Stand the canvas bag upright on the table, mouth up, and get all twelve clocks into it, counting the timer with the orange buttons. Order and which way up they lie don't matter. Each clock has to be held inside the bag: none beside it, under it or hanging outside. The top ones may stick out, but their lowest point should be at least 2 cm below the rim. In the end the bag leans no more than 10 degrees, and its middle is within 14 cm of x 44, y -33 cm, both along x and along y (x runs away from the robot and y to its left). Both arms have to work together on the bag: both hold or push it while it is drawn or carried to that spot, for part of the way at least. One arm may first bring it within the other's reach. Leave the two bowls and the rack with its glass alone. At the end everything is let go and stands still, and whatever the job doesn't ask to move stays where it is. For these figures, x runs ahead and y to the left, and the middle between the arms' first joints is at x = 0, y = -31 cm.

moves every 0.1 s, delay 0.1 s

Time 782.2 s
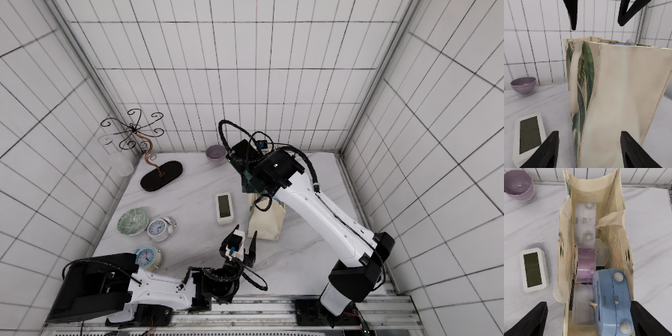C549 R509625347510579560600492495078 L495650317533501594594498467056

R501490501504503505500
R500491501504502504500
R499494502503501503500
R498498502
R498501502
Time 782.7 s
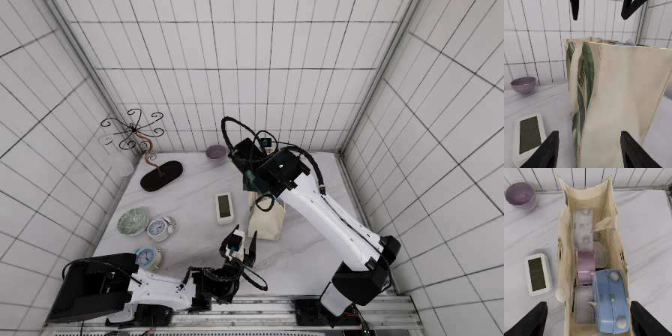C549 R509622347508577563600496492078 L495650317533501594594498467056

R499502501
R499502501
R500503500
R500503500
R500503500
R500503500
R500503500
R500502500
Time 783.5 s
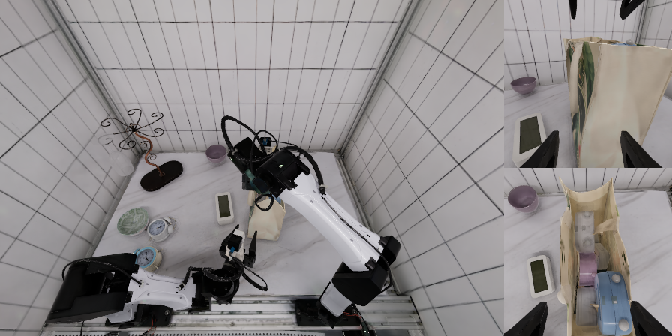C549 R509622347508576564600497492078 L495650317533501594594498467056

hold
hold
R502503499497499501484 L484500498496497500507
R504504499495499503484 L469499497492494500507
R506506499492499506492 L457499496489492501500
R505505498493499505500 L467502498491493502500
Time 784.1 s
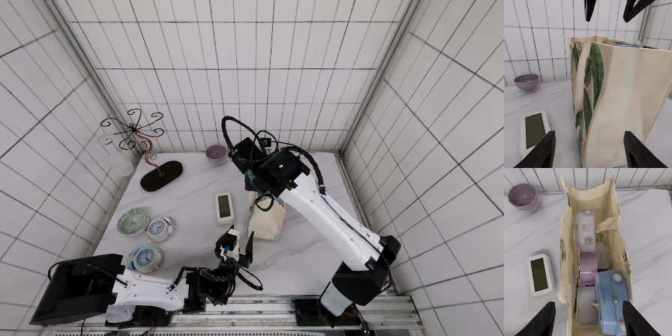C549 R509623347506578562600498492063 L488646316531505595595492470062

R506505497492498506484 L466514497488491505505
R505505494491497507484 L462523497485490508505
R506504494491498508492 L462519497486490507500
R509504494490498509484 L457511497484487503505
R508505492489497510484 L453513496482485502505
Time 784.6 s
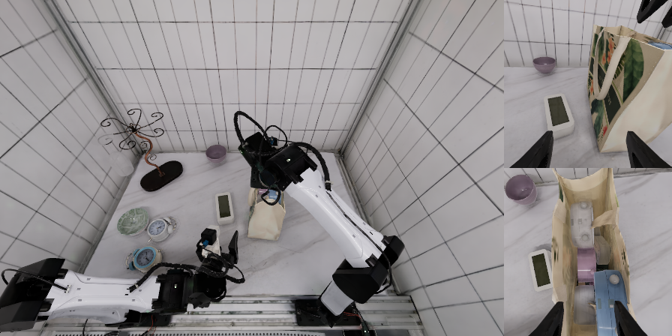C549 R511625348501583556600504491044 L477647315523519595597487479068

R506503492491497508491 L462514497486488504500
R505504492490497509483 L458515496485487503505
R505504492489496510484 L455516496483486502505
R507505492487497512476 L453512495481484498506
R508505492487497513484 L451511495480482496500
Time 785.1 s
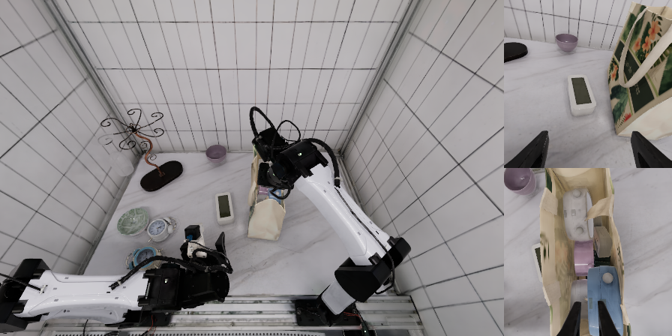C549 R515627348493588547599513490010 L464651313511537592598481496076

R502508491490496510500 L451512495480481496505
R498511491493496507500 L452513495480480496500
R495513492496496504500 L455513494480480495505
R494511495499497504500 L456512493481480495500
R493508498500497504500 L459511492481481494505
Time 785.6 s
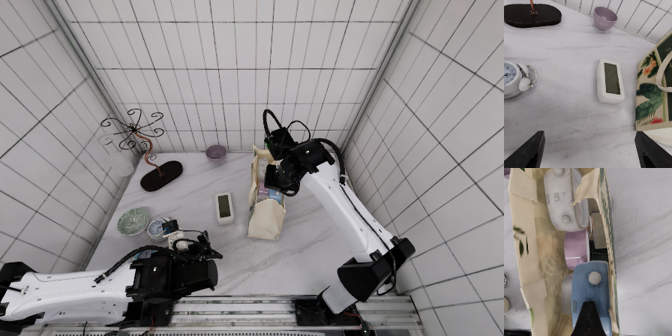C549 R518632346487591538598519489000 L449655312496558582593472524084

R492511498499498503500 L461511492482481494500
R491514498497498502500 L463511491482481494500
R490517497496498501500 L464511491482481494500
R491517496495498501500 L465512491483481494500
R493516494494498500500 L466512490483481493500
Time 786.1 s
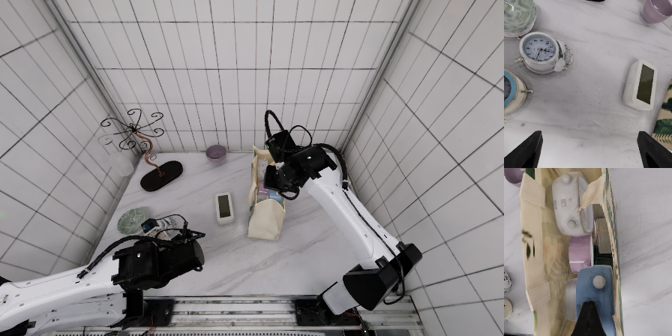C549 R517632348484589543597522491000 L436659311486574566579468553088

R496516492493498500500 L468513489483481493505
R497515490492498499500 L469515488483482493505
R497515490492498499500 L469517487483482494500
R498515489491499499500 L470518486482482494500
R498514490492499499500 L471518486482482494500
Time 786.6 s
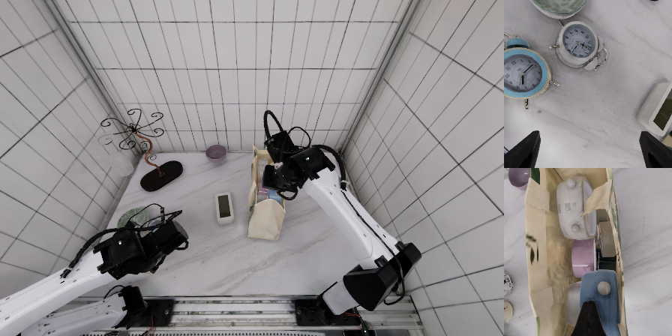C549 R516632349483588545597523491000 L425663311483586549555467577092

R498514490492498499500 L472518486482483493500
R498514491492498499500 L474519485483484492500
R498513491492499499500 L475519485483484492500
R498513491492499499500 L478518486484485491500
R498513491492498499500 L479518487484485490500
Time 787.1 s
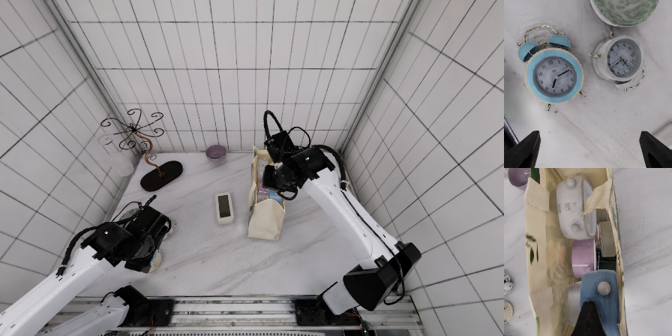C549 R516633349483588545597523491000 L414668309483594530525475593092

R498513491493499499500 L481518487484485490500
R498513491493499499500 L482519488484485489500
R498513491493499499500 L490514489488491492500
R498513491493499499500 L492513489489492493500
R498513491493499499500 L493512490489492493500
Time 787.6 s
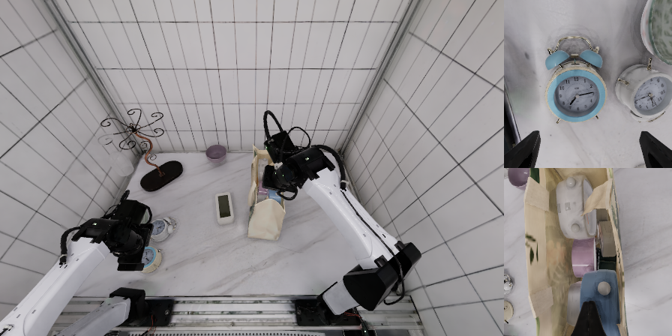C549 R516633349483588544597523491000 L405674307491599514499486599092

R498513491493499499500 L490511490489490493500
R498513491493499499500 L494510490490494495500
R498513491493499499500 L496508491492496495500
R498512491493499499500 L496507490493495495500
R498512491493498499500 L494508489491494495500
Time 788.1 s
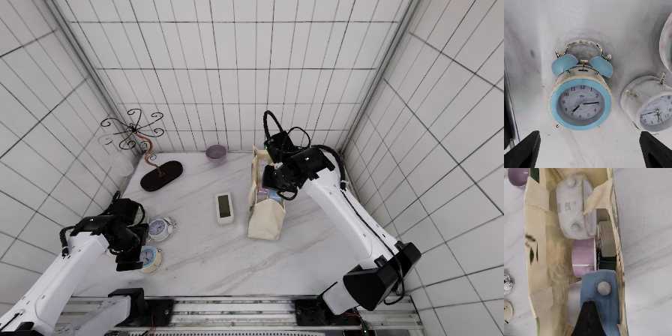C549 R516633349483588544597523491000 L402676307495600509487491599092

R498512491493499499500 L494509489490494495500
R498512491493498499500 L495509490491494495500
R498513491493499499500 L496507490492495495500
R498512491493499499500 L499505491493497496500
R498512491493499499500 L501504490493499497500
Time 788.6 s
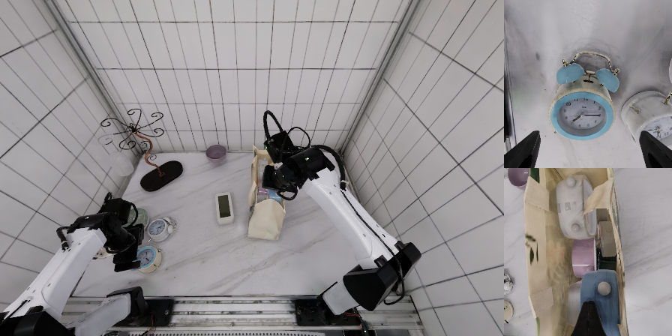C549 R516633349483588544597523491000 L399678307499600504477496597092

R498512491493499499500 L502503490494501498500
R498512491493498499500 L501502490494501498500
R498512491493498499500 L501502490494501498500
R498512491493498499500 L501502490494500498500
R498512491493499499500 L501502491494500499500
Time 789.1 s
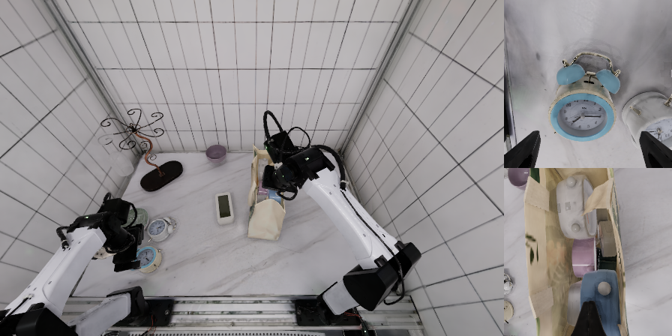C549 R516633349483588544597523491000 L399678306501600503477497597092

R498512491493499499500 L501501492495500499500
R498512491493498499500 L501500495497500500500
R498512491493498499500 L500500497
R498512491493499499500
R498512491493499499500
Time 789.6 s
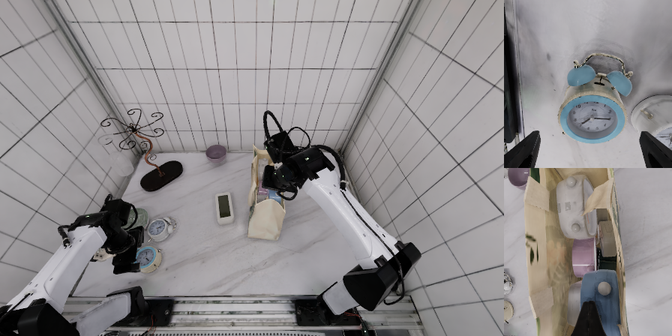C549 R516633349483588544597523491000 L399679304501600498477502597092

R498512491493499499500
R499512491493499499500
R500501493494498496500
R502490495496498494500
R503486496499497489521
R506483498505496486521
R509483500510496483540
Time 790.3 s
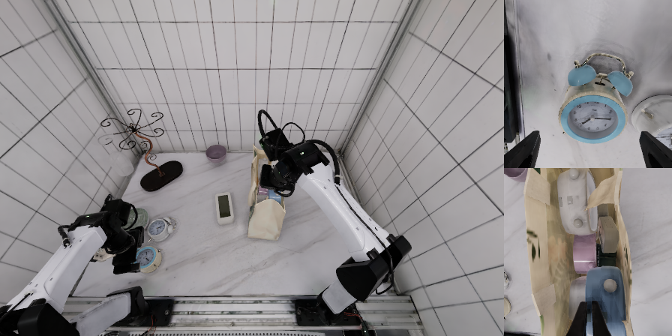C549 R514632348486591540598518493013 L399679304501600498477502597092

R514484504513497480527
R515485509515498480537
R516484512516499481524
R513484515515500487512
R514483516513502491500
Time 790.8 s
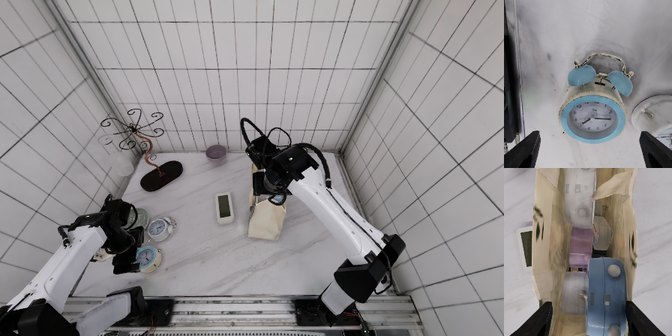C549 R513632344500590544600499502069 L399679304501600498477502597092

R515483515512503494500
R514483515511504495500
R514483515511504495500
R514483515511504495500
R514483515511504495500
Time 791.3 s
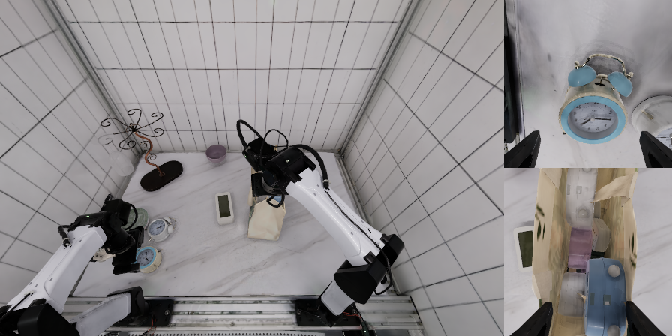C549 R513632344502589546600496503069 L399679304501600498477502597092

R514484514510504496500
R513484513510504496500
R507487508507503499500
R496490501504500503500
R493494498501499505500
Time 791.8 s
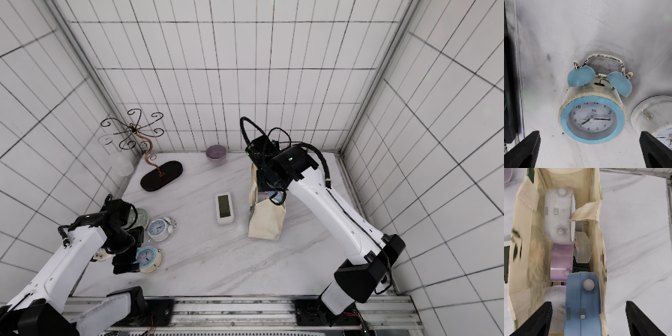C549 R519629349512584553599487498069 L399679304501600498477502597092

R492497496500498505500
R493500496499498504500
R493502496498498503500
R494504497497498502500
R495504498498499502500
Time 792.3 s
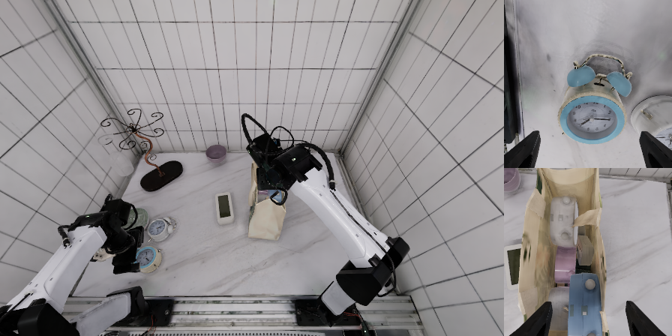C549 R518627349509583555600490498069 L399679304501600499477502597092

R497503499
R499503499
R500502500
R500502500
R501502500
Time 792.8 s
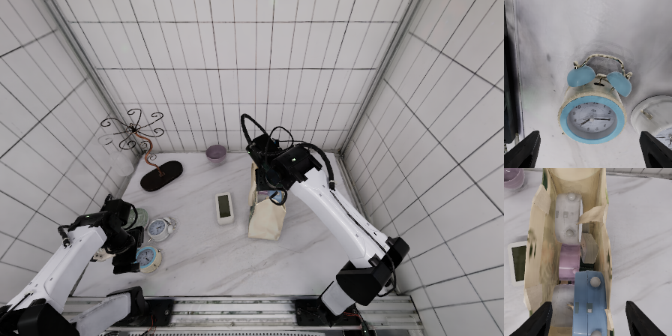C549 R517627348507584554600492499069 L399679304501600499477502597092

R501502500
R501502500
R501502500
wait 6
R502508503500501499500
R504516505500502500500
R505522507
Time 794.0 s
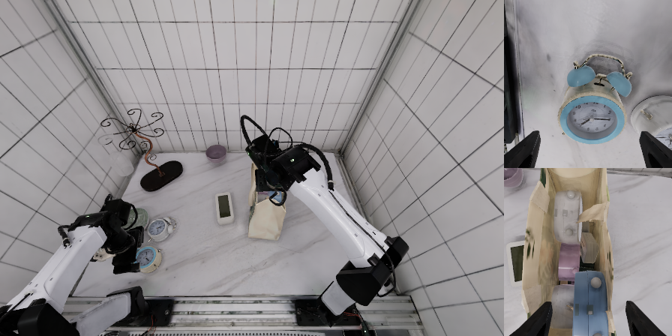C549 R517630348508584553600491499069 L399679304501600499477502597092

R504518509
R503511510503501502500
R502506510503501502500
R501505509503500502500
R502504507
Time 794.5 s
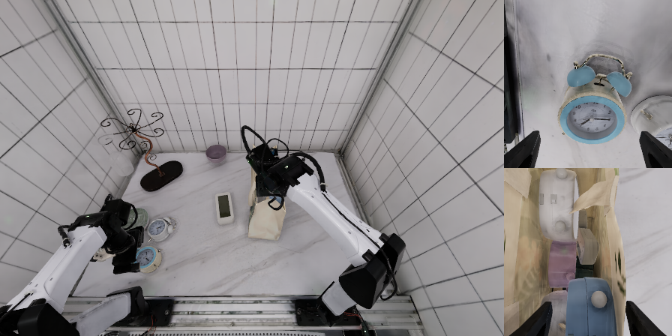C549 R518638350509585552600490498069 L399679304501600499477502597092

R501506507
R500507506
R499508506
R499506505500499500495
R500503504500499500495
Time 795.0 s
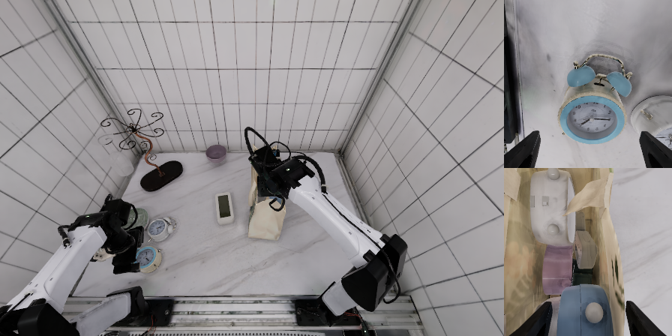C549 R519641351509584553600491496068 L399679304501600499477502597092

R500501504500499501494
R501501502500499500494
R501502501499498500494
R502501501499498500494
R502500501499498500494
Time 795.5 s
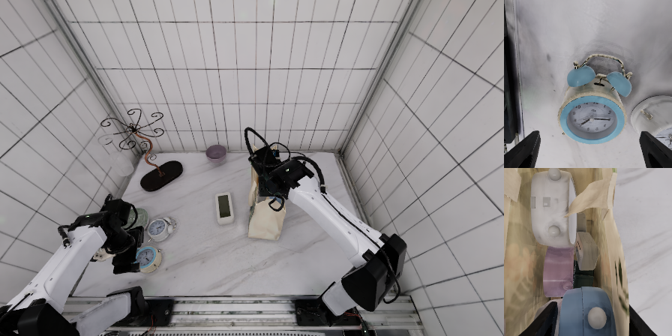C549 R519641352509584554600492496058 L399679304501600499477502597092

R502500501499499500494
R502500501500499500494
R502500501500499500494
R501500501500499500494
R501499501500499500494
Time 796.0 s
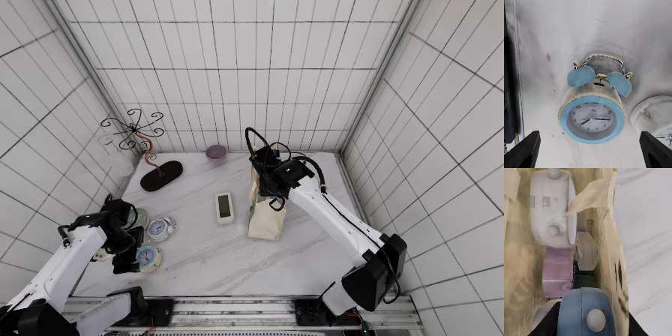C549 R519641352508584553600492497047 L399679304501600499477502597092

R500499501500499500494
R500499501500499500495
R500499501500500499495
R500499500500500499507
R500501501497500499500
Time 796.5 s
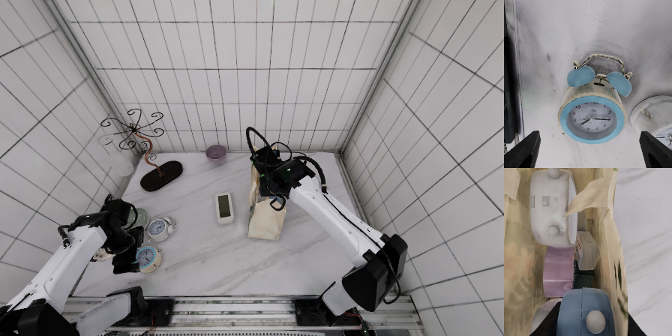C549 R519641352508584553600492498047 L399679304501600499477502597092

R501504501493501500500
R501506501490501500500
R501509500488501499500
R502511500487501498500
R503513500486501497500
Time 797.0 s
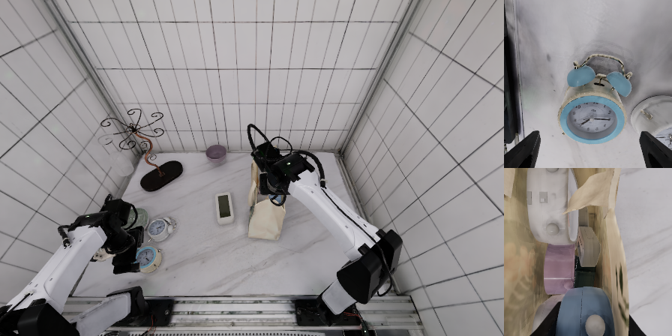C549 R519642352506588546600495498046 L399679304501600499477502597092

R503513500489501497500
R503512500492501496500
R503512500495501496500
R502511500495501496500
R502511500496501496500
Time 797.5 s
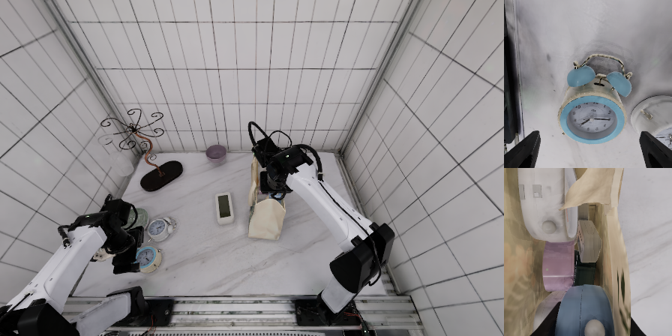C549 R519642352505592540600495498046 L399679304501600499477502597092

R502511500496501496500
R502511500496501496500
R502510500497501497500
R502510500497500497500
R502510500498500497514
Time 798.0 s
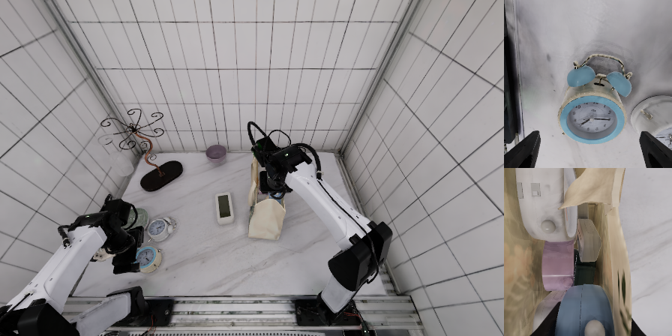C549 R519642352506592538600494498046 L399679304501600499477502597092

R502510500498500497508
R500505500
hold
R498499500
R498499500
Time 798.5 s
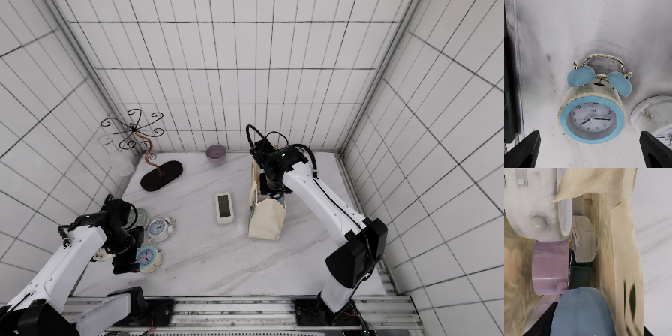C549 R520645352510593536599490498054 L399679304501600499477502597092

R498499500
R498499500
R498498500
R497498500
R498498500
R498498500
R497498500
R497498500
R498498500
R498498500
R498498500
R498498500
R497498500
R497498500
R498498500
R498498500
R497498500
R498498500
R497483499505500502500
R496467497510500502500
R496452497515500503500
R496438496519500504500
R494443501515504509479
R493452505511509514479
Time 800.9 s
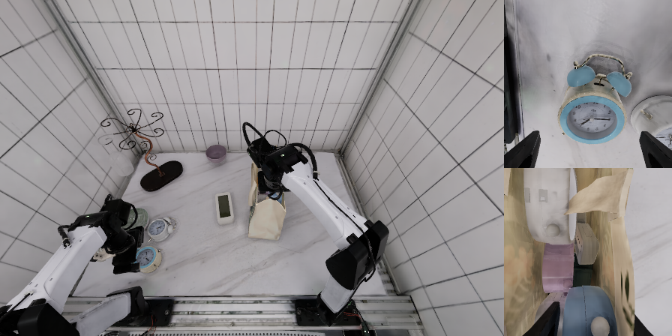C549 R519639353511590542599489498050 L399679304501600499477502597092

R489464509507511517471
R489468514506513518472
R485472520505514522460
R481477526503516524460
R477490529500515524460
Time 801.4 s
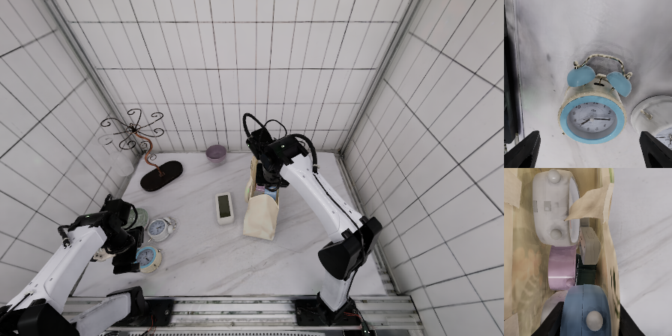C549 R516636355506592539599499487045 L399679304501600499477502597092

R475503530496514523490
R479502524498511520490
R500500500500500500490
R500500500
hold
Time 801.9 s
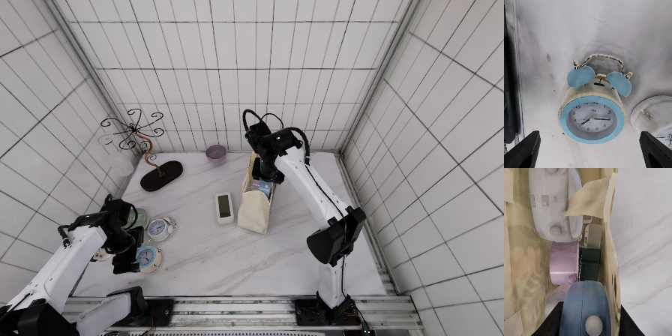C549 R513638359502594533598505479045 L399679304501600499477502597092

hold
hold
hold
hold
R498501501501500499509
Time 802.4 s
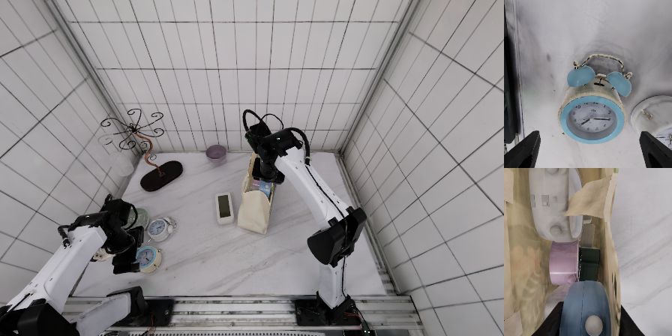C549 R513638359503594534598505479044 L399679304501600499477502597092

R495501502501500497500
R493502503503499494500
R494502505504500492500
R497502504503500494500
R497503506508501496500
